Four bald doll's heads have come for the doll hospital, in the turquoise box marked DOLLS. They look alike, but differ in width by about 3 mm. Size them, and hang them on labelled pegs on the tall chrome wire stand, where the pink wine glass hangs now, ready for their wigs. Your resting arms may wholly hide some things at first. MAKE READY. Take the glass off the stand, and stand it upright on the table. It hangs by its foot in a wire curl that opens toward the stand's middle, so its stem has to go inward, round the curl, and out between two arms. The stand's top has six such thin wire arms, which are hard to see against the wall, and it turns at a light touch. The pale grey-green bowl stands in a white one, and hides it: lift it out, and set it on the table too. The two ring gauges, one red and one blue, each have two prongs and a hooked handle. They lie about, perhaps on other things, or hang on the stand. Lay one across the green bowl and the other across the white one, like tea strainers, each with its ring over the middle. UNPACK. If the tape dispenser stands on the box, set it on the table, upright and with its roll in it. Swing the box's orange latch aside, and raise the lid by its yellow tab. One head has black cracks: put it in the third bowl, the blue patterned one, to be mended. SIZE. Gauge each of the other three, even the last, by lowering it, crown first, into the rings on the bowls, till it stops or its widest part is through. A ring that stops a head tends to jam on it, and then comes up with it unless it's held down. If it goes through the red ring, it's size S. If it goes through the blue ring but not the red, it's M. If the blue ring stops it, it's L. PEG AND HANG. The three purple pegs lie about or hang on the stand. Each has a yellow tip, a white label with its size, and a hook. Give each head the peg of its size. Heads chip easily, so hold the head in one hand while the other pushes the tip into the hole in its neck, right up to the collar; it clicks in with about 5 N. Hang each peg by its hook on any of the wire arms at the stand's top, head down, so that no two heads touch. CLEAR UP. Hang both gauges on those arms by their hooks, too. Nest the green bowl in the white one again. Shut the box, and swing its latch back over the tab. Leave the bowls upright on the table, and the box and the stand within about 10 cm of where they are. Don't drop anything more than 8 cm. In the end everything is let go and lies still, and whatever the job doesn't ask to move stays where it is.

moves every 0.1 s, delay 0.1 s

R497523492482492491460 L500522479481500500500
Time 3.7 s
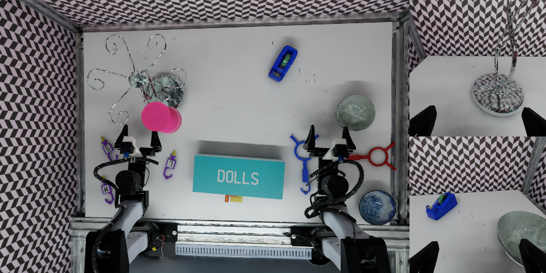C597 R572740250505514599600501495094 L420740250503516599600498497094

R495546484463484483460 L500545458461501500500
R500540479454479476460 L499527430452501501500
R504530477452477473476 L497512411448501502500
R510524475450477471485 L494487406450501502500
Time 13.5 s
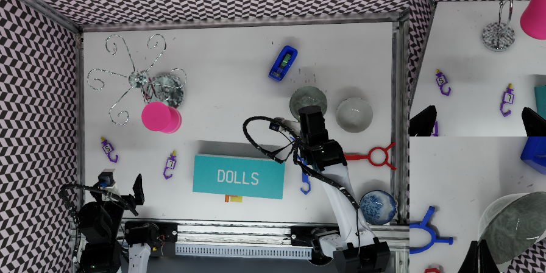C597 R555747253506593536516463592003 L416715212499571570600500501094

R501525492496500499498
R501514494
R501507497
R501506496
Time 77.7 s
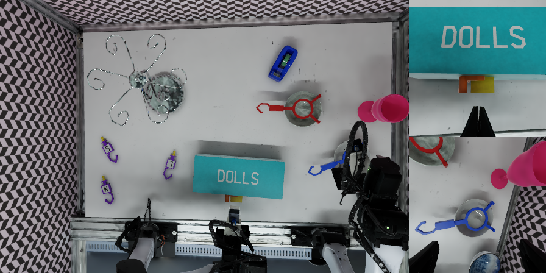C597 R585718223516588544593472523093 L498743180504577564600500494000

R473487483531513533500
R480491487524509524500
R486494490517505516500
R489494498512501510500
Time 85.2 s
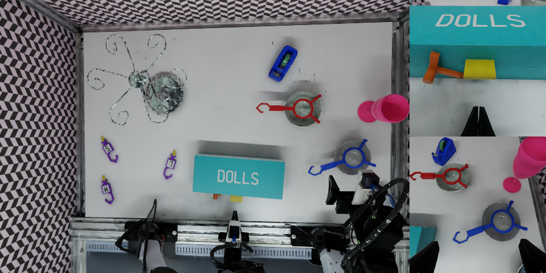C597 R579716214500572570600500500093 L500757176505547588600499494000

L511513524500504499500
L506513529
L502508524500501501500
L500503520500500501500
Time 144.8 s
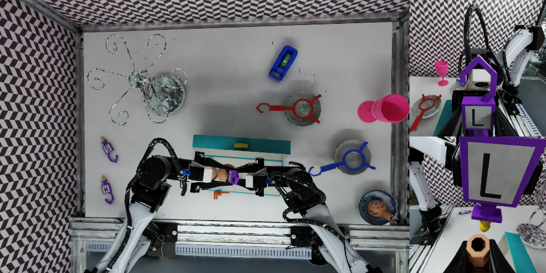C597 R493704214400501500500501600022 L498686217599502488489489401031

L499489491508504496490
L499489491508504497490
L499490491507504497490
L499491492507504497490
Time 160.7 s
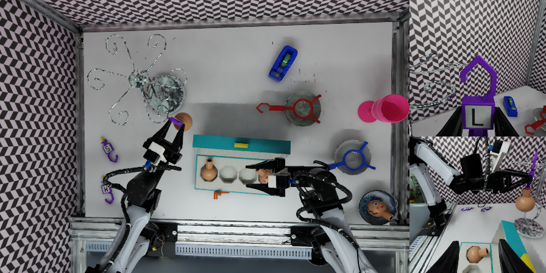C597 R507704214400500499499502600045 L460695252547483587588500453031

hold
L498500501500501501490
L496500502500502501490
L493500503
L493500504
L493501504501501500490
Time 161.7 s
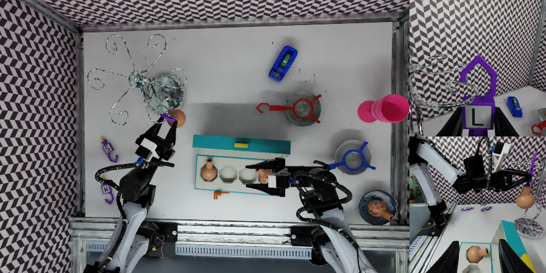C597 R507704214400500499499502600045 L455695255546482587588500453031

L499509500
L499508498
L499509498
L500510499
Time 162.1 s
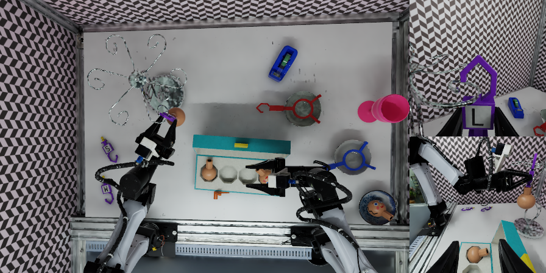C597 R507704214400500499499502600045 L455695255546481587588501453031

L500510499
L500510499
L500508499
L500505500
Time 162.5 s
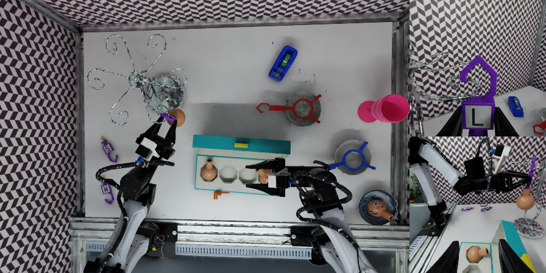C597 R507704214400500499499502600045 L455696255546482587588500453031

L500503500
hold
hold
hold
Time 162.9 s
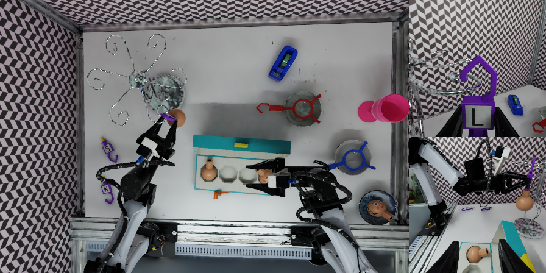C597 R507704214400500499499502600045 L455697255546483587588500453031

hold
R505522501494507488494
R510544501487513477494 L500502499502501500490
R520554498484519465490 L500506500
R527555494485522457494 L500509500501500500490
R531554493485525454500 L500505500500500500490
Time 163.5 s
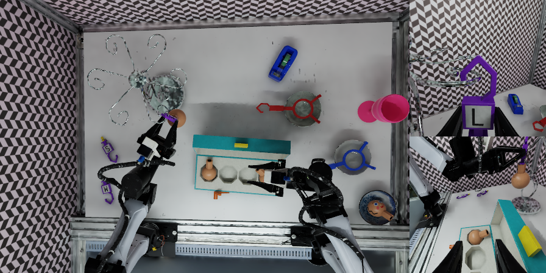C597 R510716215404525512516514598034 L455701255546484587588500453031

R534554492483526453500 L499499499
R534552491483527454500 L500497499501500500518
R535547493484527454500 L499497499501500500518
R534541493486527456500 L500497499501501500516
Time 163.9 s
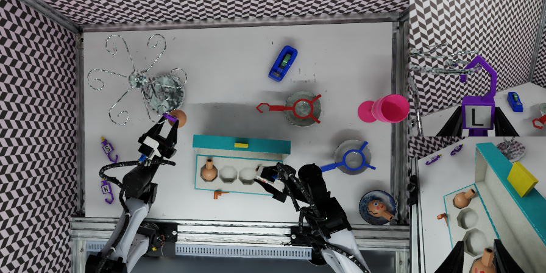C597 R517730212425562523541517590034 L455701255547484587588500453039

R532536494488526459500 L501499498
R526532496490523464500 L496506488498502501500
R521527497491519469500 L492513479496502501500
R513516499495513478500 L482529469487500503500
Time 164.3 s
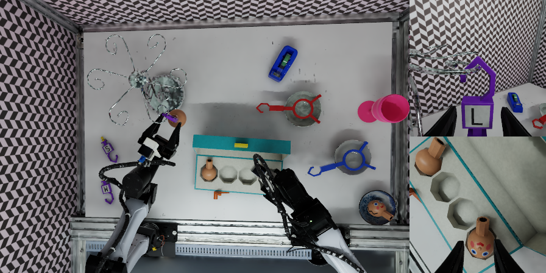C597 R523742209460589524562507578034 L454702253547484587588500453048

R506507501498509486500 L476541466480497504500
R500499502500504494500 L464552455465490509500
R496493502501501499500 L455563445451485513500
R495491503 L448556436446481515500
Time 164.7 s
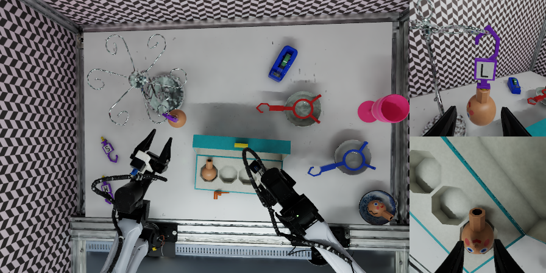C597 R525747208475594521568501573034 L446708241542498591591496458048

R495491502 L442557429441478517500
R496491502 L438549427439476517500
R496491502 L435536421441475517500
R496491502 L440526425447477516500
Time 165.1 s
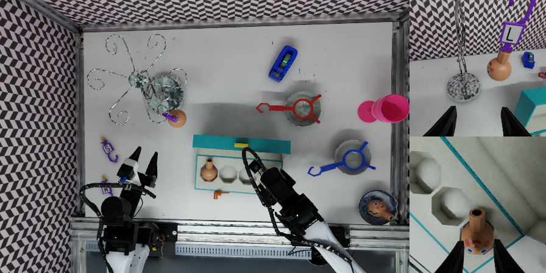C597 R525747208475594521568501573034 L433713230525533591597493476048

R496492502 L447522431453480513500
R497493502 L464519448464486509500
R499496500 L480517467476492504500
L492517480484497502500
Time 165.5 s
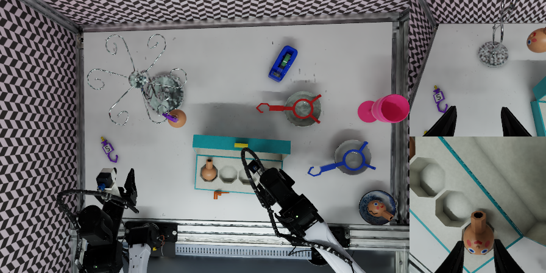C597 R524745209474594522568501574034 L417712216501562578600499500048

L497510486490499501500
L499503490495500501500
L499499493497500501500
L499498494
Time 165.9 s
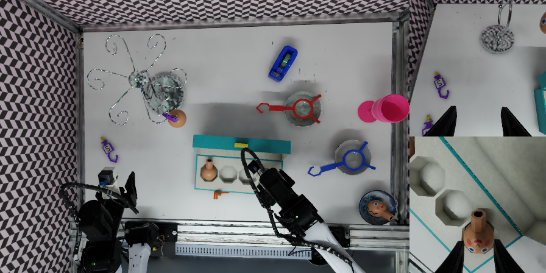C597 R524745208475594522568501574034 L416716213500570571600499501048

L499497494
L499498495
L499499497
L500500498
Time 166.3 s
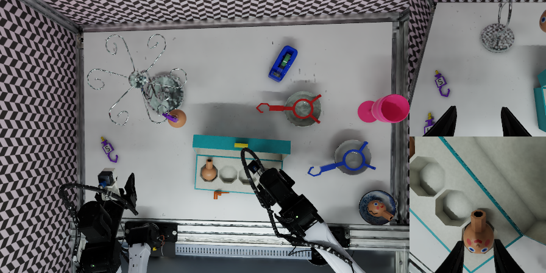C597 R524745208475594522568501574034 L416716212499571570600500501048

hold
hold
hold
hold
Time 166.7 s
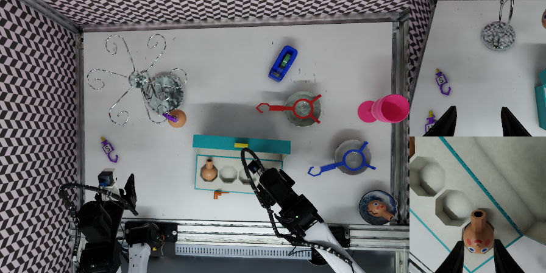C597 R524745208475594522568501574034 L415716212499572570600500502048

hold
R493506508503501503500
R486513515505503506500
R485521515504502505500
R489530511501502502500
R495533504498501499500
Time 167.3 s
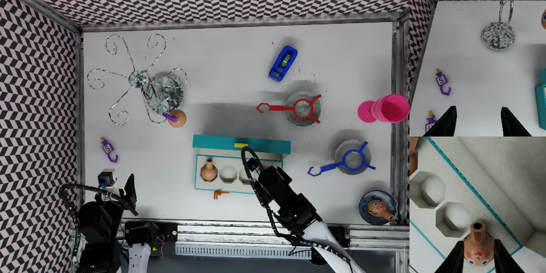C597 R521747212471592527569501573034 L415716212499571570600500502048

R499532499496500497500
R501524498497500497500
R501518498497500498500
R502514497
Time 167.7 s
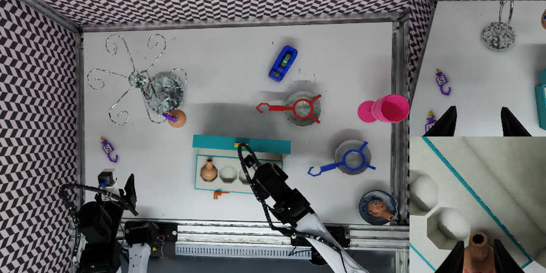C597 R520752213472593525569501572034 L415716212499571570600500502048

R503513497
R503514497
R503514496
R503512497
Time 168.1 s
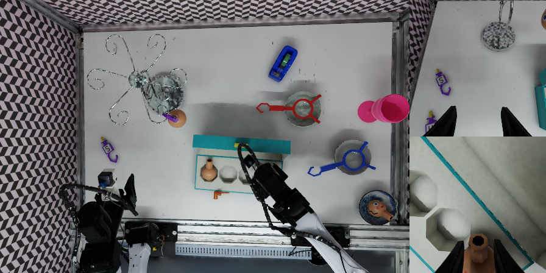C597 R520753212472593525569501572034 L415716212499571570600500502048

R502507498
R501502500
hold
R501501500500500500494
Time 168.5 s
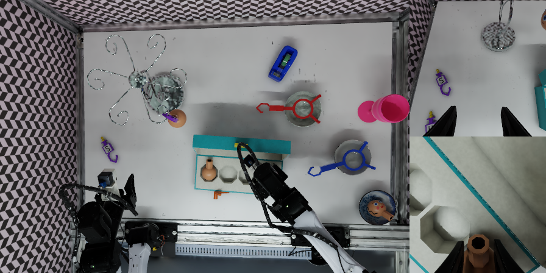C597 R520755212473593524569501572034 L415716212499571570600500502048

R501501500500500500494
R501500500500500500488
R500499500500500500488
R500499500500500500488
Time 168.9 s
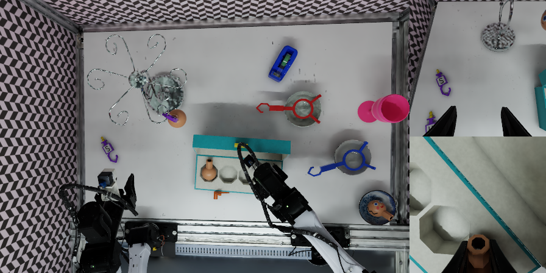C597 R520756212473593524569501572023 L415715212499571570600500502048

R500499500500500500488
R500499500500500500494
R500499500500500500494
R500499500500500500494
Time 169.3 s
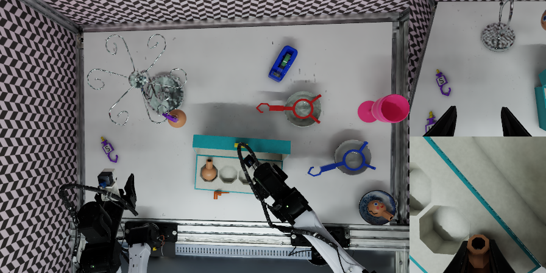C597 R520756212473593524569501572022 L415715212499571570600500502048

R500499500500500500504
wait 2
R505490495498500498500 L508496509503502501500
R509482490496500496500 L516491519506503501500
R509470490496501496500 L538488530508512501500
R508460492497502497500 L553487537509517501500
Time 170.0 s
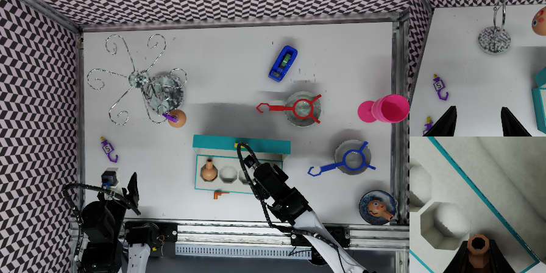C597 R521754211475594522569502572022 L420714214502568573600501496048

R509454486498503497500 L568490541508524501500
R508451481500504497500 L574490542508527501500
R521454475503507497500 L576489541508528501500
R534458473505510497500 L577489539509529501500
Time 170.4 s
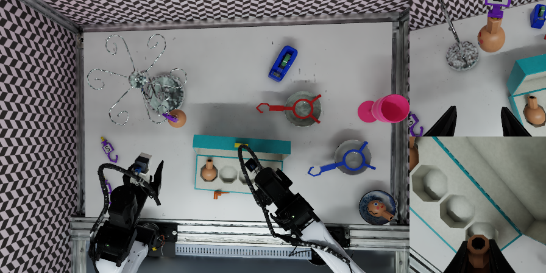C597 R522741208477595522571501571022 L442713226522566572595503468048

R552461474509512497500 L577488537509530501500
R560461475512511498500 L578491534508531501500
R553463493519505504500 L579494533507532502500
R544464512524499509500 L579496530507533502500
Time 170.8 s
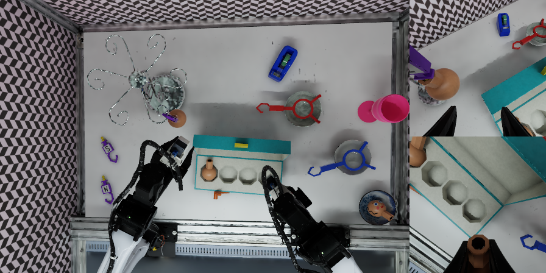C597 R535726201476590536577495564022 L466711239541563566581507442048

R536471546531494510500 L579501528505534501500
R528473571537490510500 L578506526503536500500
R523481588535498510500 L576516524501537498500
R519484596532506512500 L574525522499538497500
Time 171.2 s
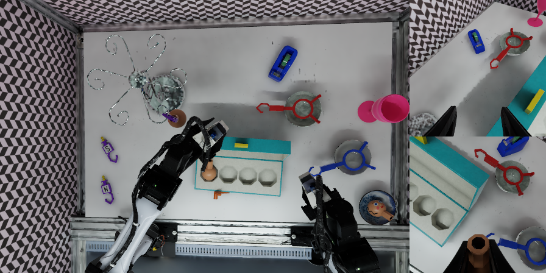C597 R553720213474576560584488552022 L490711251559561552559511420048

R508487594527515515500 L569539518498538495500
R504488592523523517500 L566547514497538493500
R495488576520524518500 L558556508496536491500
R490487564518524518500 L553559506496534490500
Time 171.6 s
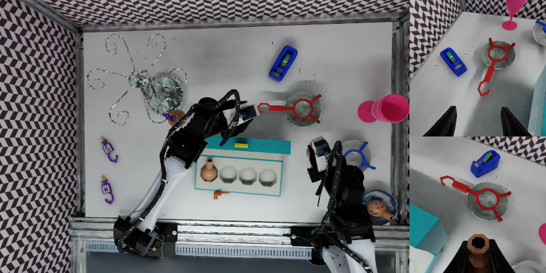C597 R557727239478566572593491536022 L511723262575559529531508405048

R486490543514516514500 L542556501496529490500
R487493530510511511500 L534550499496525490500
R492493517507506506500 L522540497496517493500
R494494509505501503500 L515532498496511496500
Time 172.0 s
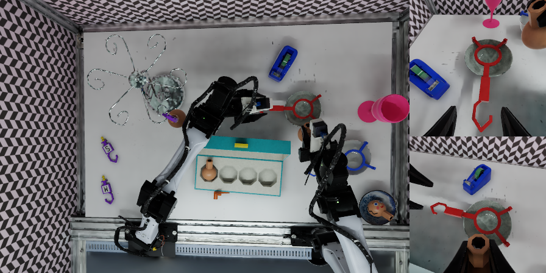C597 R553730250483559579598500521022 L524742267585553506506503400048

R496493505505500501500 L507521495496507497500
R497492505505500501500 L504513494497506498500
R497492505505500501500 L502511492497505499500
R497492505505500501500 L502511493497504499500
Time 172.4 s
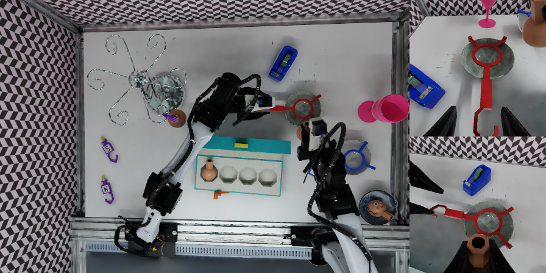C597 R553730250483559579598500521022 L526744268586552504503503400048

R497492505505500501500 L501513493496504500500
R497492505505500501500 L501514493495504500500
R497492504504500501500 L501513493496503500500
R498494503503500500500 L499511494496502501500
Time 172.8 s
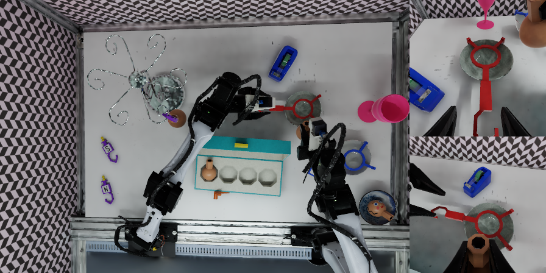C597 R552729251482557580598500521022 L526745267586551502501503400048

R499496502 L499506495
R500498501 L499505496
L499504498
L499504499
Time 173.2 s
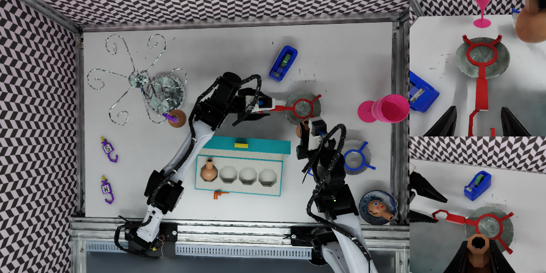C597 R552728252482556581598500521022 L526746266586551500499501400048

L499503499
L500503500
L500502500
L500502500
hold
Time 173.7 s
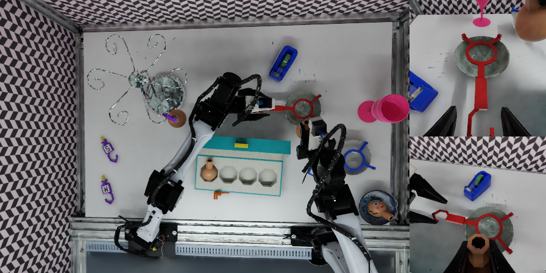C597 R552728252482556581598500521022 L526747266586551499499500400048

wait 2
R499494516508498502500
R498488532516497503500
R501493543519497504500 L500501501
R504499545519498503500 L500501502
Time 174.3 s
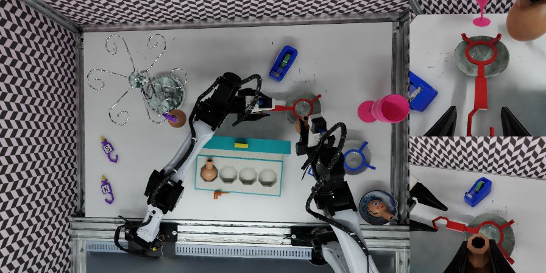C597 R551727257481550584598500522022 L526747266586551499499500400048

R507505539516499503500 L508506501
R507508534514499502500 L516510500
R505510521509499501500 L521510500
R504514511505499500500 L524505501
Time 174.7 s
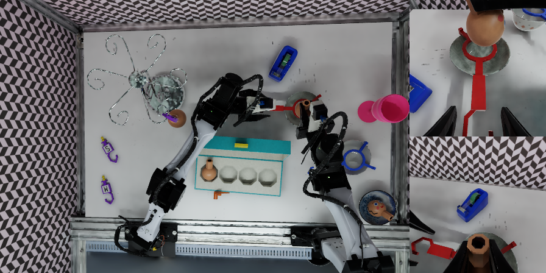C597 R553733268481541589598500521022 L528751265585552497498497400048

R503514503503499500500 L522498504504499498500
R502515501 L519494507505498498500
R502517500501499500500 L513491509505498498500
R502517500 L508491509504499498500
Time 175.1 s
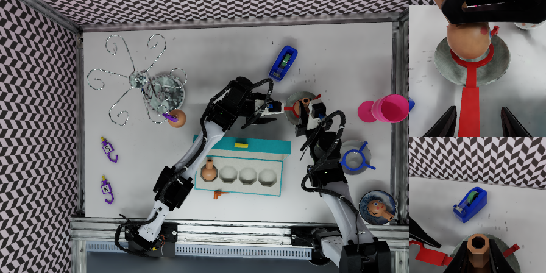C597 R553738269481540590598500520022 L534755262585553495497497400048

R503517499499499500500 L504490509504499498500
R503522497497499499500 L503490508503498498500
R503519497496499499500 L502490507503498498500
R502515497497498500500 L502490507503498498500
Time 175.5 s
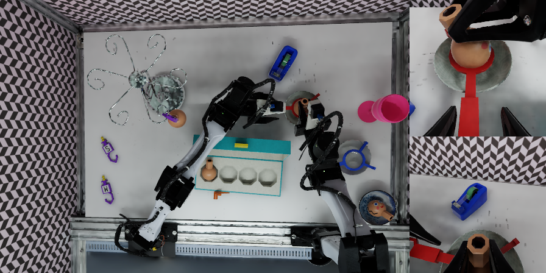C597 R553741269481539590598500520022 L535755263585552496497497400048

R502515497496498500500 L501491506503499499500
R502515497496498500500 L501492505
R502515496496498499500 L501493504
R502515496496499499500 L500496502
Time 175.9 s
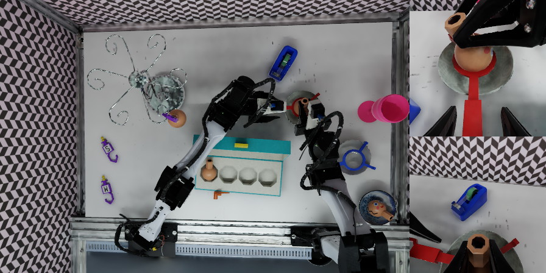C597 R554741270481539590598500521022 L536753264586551498497500400048

R502515496496499499500
R501514496496499499500
R501514496495500499500
R501514495495500499500
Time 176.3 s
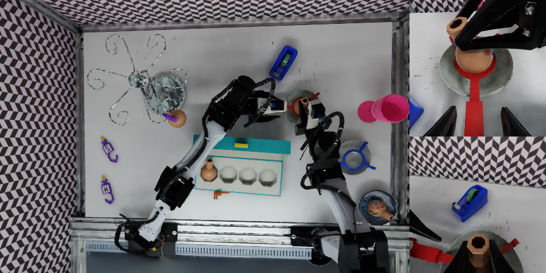C597 R554741270480537591598500522022 L536753265586551498498500400048

R501513495495500499500
R501513495495500499500
R501513495495500499500
R501513496495500499500
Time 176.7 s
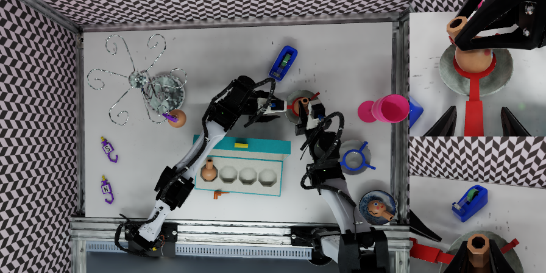C597 R554741270480537591598500522022 L536753265586551498498500400048

R501512496495500499500
R501511496496500499500
R501511496496500499500
R501511496496500499500
R501510496496500499500
R501511496496501499500
R501510496496501499500
R501510496496501499500
R501510497496500499500
R501510497496500499500
R501510496496500499500
R501510496496500499500 L500499500500500500460
R501510496496501499500 L500499500500500500460
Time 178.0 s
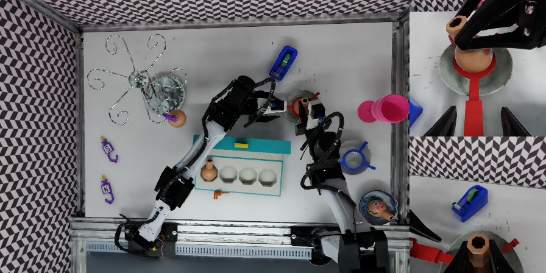C597 R554741270479537591598500522022 L536753265586552498498500400038

R501510497496501499500 L500499500500500500471
R501510497496501500500 L500500498499501499482
R501510497496501500500 L500500498499501499482
R501510497496501500500 L500500498499501499482
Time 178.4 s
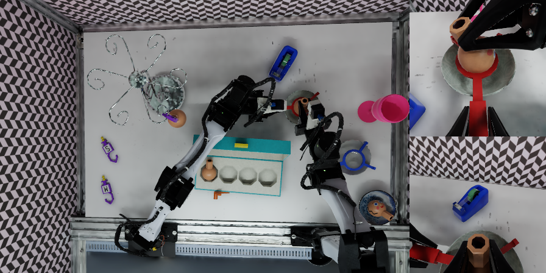C597 R553742270479537591597500523022 L535753265586552499499501400018

R501510497496501500500 L500500498
R501510497496501500500 L500500498
R501510497496501500500 L500500498
R501510497496501500500 L501500497
R501510497496501500500 L501500497
R501510497496501500500 L500500497
R501510497496501500500 L500500498
R501510497496501500500 L500500498
R501510497496501500500 L501500497
R501510497496501500500 L501500497
R501510497496501500500 L500500498
R501510497496501500500
R501510497496501500500
R502506496495501500500 L500500498
R502503494493501499500
R502497495494501499500
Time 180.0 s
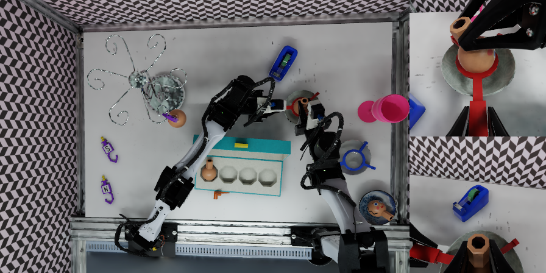C597 R553742270479537590597500523022 L535753265586551499498500400018

R502490495495501500500
R501484497
R501477500500501500500
R501476502503501501500 L500500504502498501524
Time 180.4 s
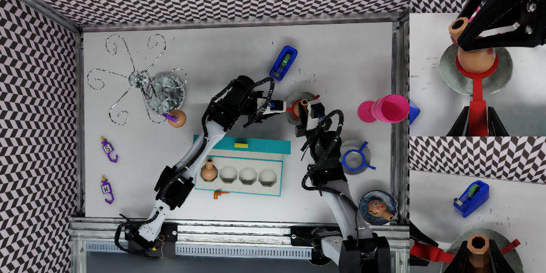C597 R553742268479543588597501523022 L536753264586550496496498400018

R501474504506501501500 L500500505503497502524
R501474505507501501500 L500500506503497502521
R501473506508501501500 L499500507503497502500
R501473506508501501500 L500499506503497502500
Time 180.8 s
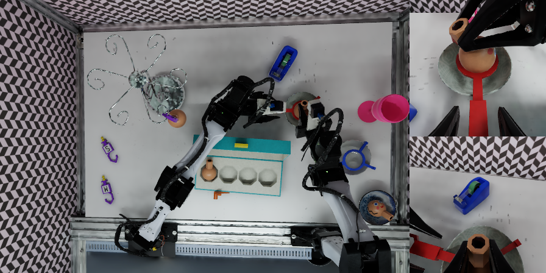C597 R553742268479545587597501523022 L536753263586550495496497400041

R501473506508501501500 L500499506503498501500
R501473506508501501500 L500498504
R501473506508501501500 L501497503
R501473506508501501500 L501497502
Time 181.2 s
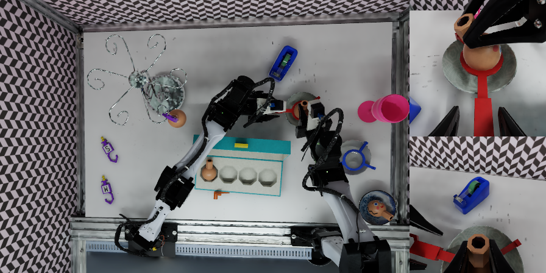C597 R554742267479546586597501523022 L535754264586552497498499400041

R500474507508501501500 L500497501
R500475508508501501500 L500497501
R499475509509501502500 L500497501
R499476509509500502500 L500497501
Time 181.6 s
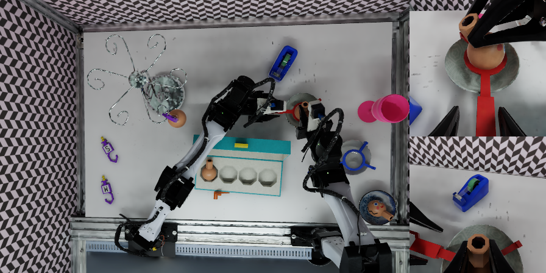C597 R554742267480547586597501522022 L535754265586552498498500400041

R499476509509500502500 L500497500
R499476509509500502500 L500497500
R498478509508500502500 L500497500
R498482508507500501500 L500498500
R499489505505500501500 L500498500
